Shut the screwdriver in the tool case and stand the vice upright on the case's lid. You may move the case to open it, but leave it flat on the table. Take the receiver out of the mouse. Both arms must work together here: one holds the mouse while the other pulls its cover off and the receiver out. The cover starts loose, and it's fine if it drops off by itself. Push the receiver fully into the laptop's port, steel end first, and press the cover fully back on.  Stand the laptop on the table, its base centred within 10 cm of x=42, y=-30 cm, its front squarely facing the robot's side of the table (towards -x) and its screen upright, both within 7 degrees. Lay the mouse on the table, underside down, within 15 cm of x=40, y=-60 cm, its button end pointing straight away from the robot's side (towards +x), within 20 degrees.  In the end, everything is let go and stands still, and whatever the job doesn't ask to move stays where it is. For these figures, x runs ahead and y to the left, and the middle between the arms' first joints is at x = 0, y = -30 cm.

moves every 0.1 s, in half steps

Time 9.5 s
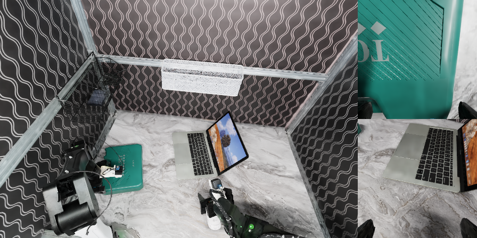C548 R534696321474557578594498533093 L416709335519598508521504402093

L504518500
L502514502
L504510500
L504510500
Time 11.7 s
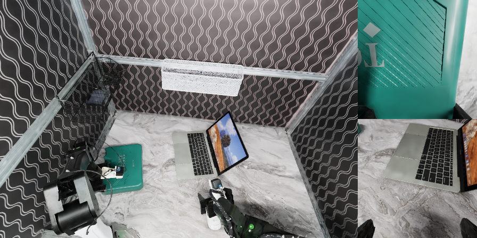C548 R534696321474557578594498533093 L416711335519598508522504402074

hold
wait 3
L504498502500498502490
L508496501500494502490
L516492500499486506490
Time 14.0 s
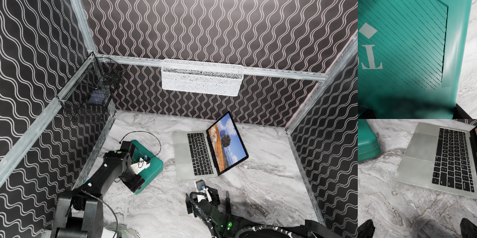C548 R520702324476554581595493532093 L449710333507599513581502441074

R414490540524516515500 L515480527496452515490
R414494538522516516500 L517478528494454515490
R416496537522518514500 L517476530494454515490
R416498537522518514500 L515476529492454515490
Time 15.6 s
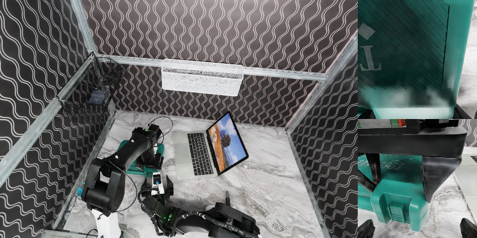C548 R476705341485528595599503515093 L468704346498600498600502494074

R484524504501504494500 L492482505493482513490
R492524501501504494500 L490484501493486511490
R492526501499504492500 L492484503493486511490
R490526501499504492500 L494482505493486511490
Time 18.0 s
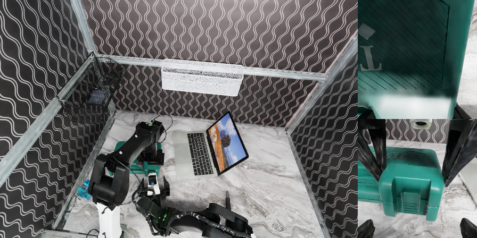C548 R473709341487528595599500513093 L469701348493599493600507505074

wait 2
R497502506504500502500
R495504513506500501500
R492510523510498503500
R491516529510498503500
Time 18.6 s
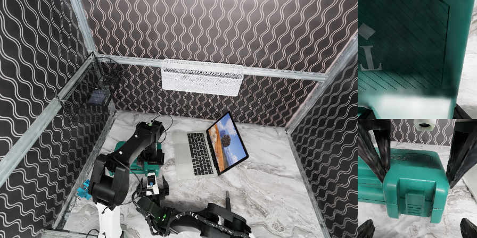C548 R471709342486526596599499515093 L469701348493599493600507505074

R494516533512498503500
R495508529508498503500
R497500528509498505500
R495498527507498507500
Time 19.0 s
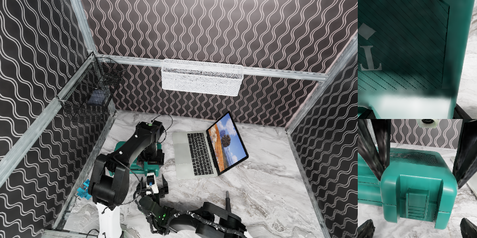C548 R471711345486522597599497515093 L469701348493599493600507505074

R493500525507498507500
R495508525505498506500
R497508525
R498508522
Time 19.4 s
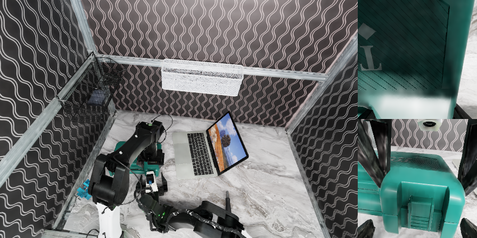C548 R470711347486520597599498515093 L469701348493599493600507505074

R498504518
R499504512
R499506510
R499508510
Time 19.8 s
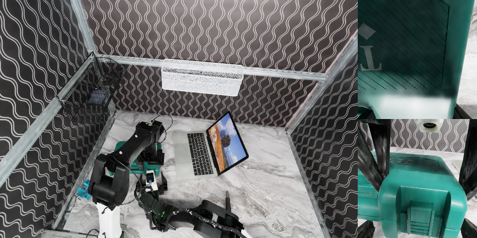C548 R469711348486520597599499515093 L469701348493599493600507505074

R499508510
R501506508
R501504506
hold
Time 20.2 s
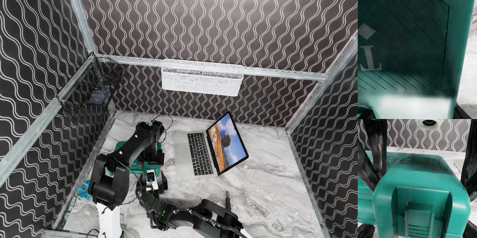C548 R469712349485519597599500515093 L469701348493599493600507505074

hold
hold
hold
R502500500500500498460
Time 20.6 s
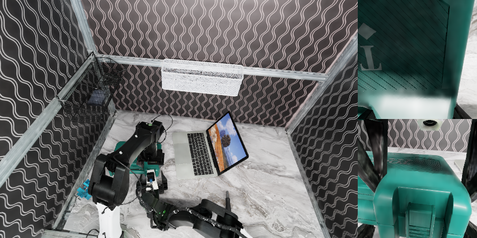C548 R469712349485519597599500515085 L469701348493599493600508504074

R502500498500500498460
R500500498500500500460
R500498498500500500460
R500498500500500500460
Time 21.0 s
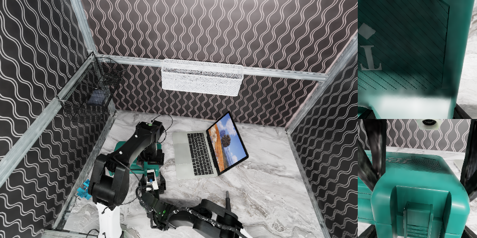C548 R470712349485519597599499515076 L469701348493599493600508504074

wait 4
R500500500 L500498500
L500496502
R500502498 L500490504496500498490
R500504498 L501486506
R500506498 L503480508492500499490
R502512498 L503476508490500499490
R502518496 L503476510490500499490
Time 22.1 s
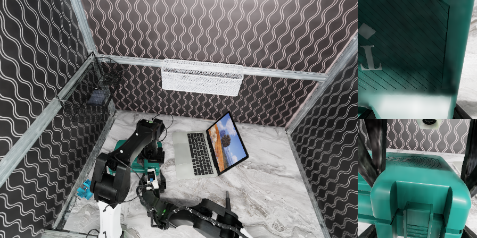C548 R470711350486518597599500515076 L469699349492599491600508504074

R501522492496500498490 L501474508490500499490
R501528492492500499490 L501472510492500497490
R501534490490498497490 L500472514494500497490
R501538490488498497490 L499474512
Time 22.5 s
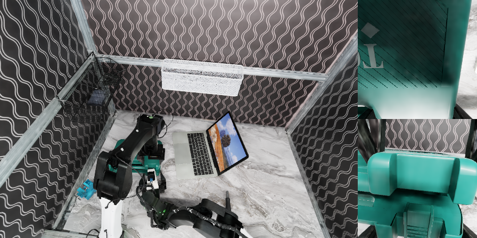C548 R470711350486519597599499514076 L470695350492599488600508504074

R501536490486500502490 L498480514500502498490
R501534492488500501490 L499486510
R501534492486500502490 L499482510508500497490
R501536494484500502490 L501476512512500497490
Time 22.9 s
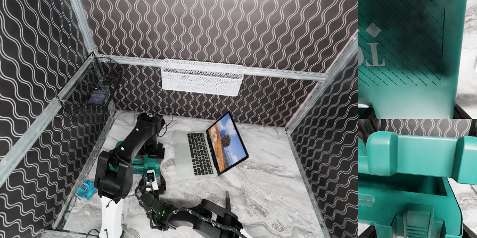C548 R470713349486521597599499514076 L469694350492599487600509504074

R501540494480498502490 L502472514518500496490
R503542494478498500490 L502468514522500496490
R503542492480498500490 L504466514524500495490
R503540492480498500490 L504458516526500495490
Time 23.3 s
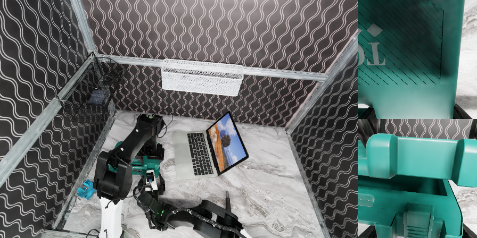C548 R469713348486523596599500514076 L468695350491599488599510503074

R505542493482498500490 L504456518524500495490
R507542493482498500490 L504458518522500496490
R510542495484498500490 L506460517519500494490
R510544495484498500490 L506460517519500494490
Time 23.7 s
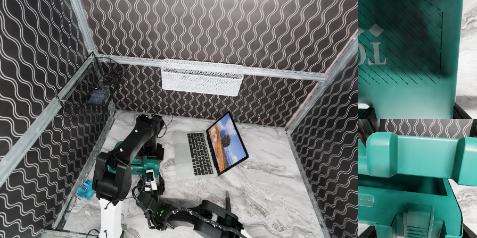C548 R469713348486524596599500514076 L468694350491599490599510504074

R510544495484498500490 L506460517519500494490
R508542495486498500490 L506464515517500494490
R508542495486498500490 L506470513513500494490
R510544497488498501490 L507482507508500495490
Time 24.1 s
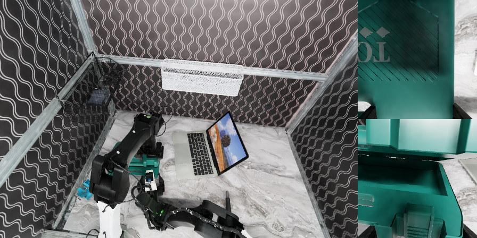C548 R468713348486526596599500514076 L468691352491600496599509504074

R510542499488498501490 L507488505
R510540499488498501490 L507490505
R510538501488500501490 L506492503
R510538501488500503490 L506496501
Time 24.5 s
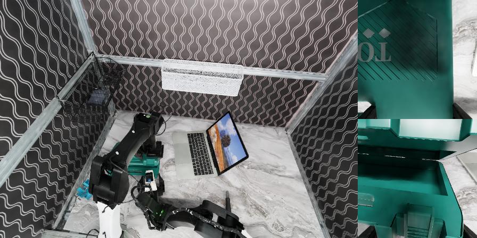C548 R468714347486526595599499515076 L468690352491600499599509505074

R510538501490500503490 L506498499
R510536501490500503490 L506498499
R508536501490500503490 L504500500
R510538501490500503490 L504500498
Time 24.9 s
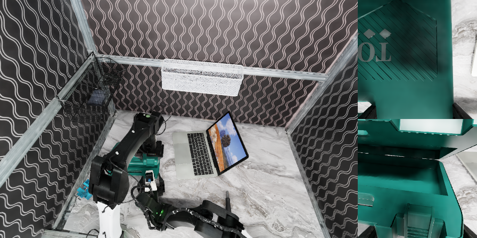C548 R469714347486527595599499515076 L468690353491600499600509505074

R510536501490500503490 L504502498
R508536501490500503490 L504502498
R508536501490500503490 L504504496
R508536501490500503490 L504504496
R508534501490500505490 L504504496
R508534501490500505490 L504504496
R508534501490500503490 L504504496
R508534501490500505490 L504504496
R508534501490500505490 L504504496
R508534501490500505490 L504504496
R508534501490500505490 L502504496
R508534501490500505490 L502504496
R508534501490500505490 L504504496
R508534501490500505518 L504504496498500498508
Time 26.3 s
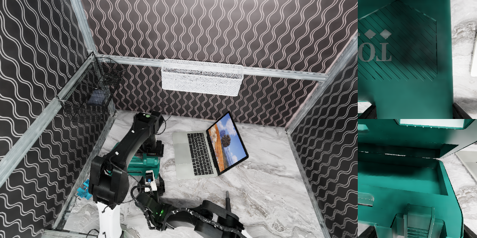C548 R469714347486527595599499515076 L468689353492600500600508505074

R508534501490500505518 L502504496
R508532501490498505516 L502504496
R500498504 L490514499495498509500
R498492504505502506500 L488526501493498511500
